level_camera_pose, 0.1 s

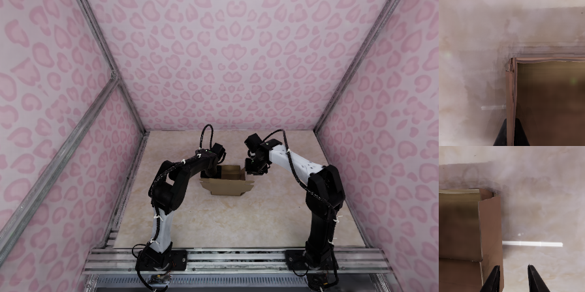R 161 787 475, -14 98 13, 99 14 -4, 29. L -35 861 489, 3 98 18, 100 -3 -5, 5. Camera 892, 0 77 63, 100 0 0
R540697369486598513599514496029 L491715372503598518600497495005

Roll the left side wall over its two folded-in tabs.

R542701370481597516598520496030 L491715372503598518600497495002
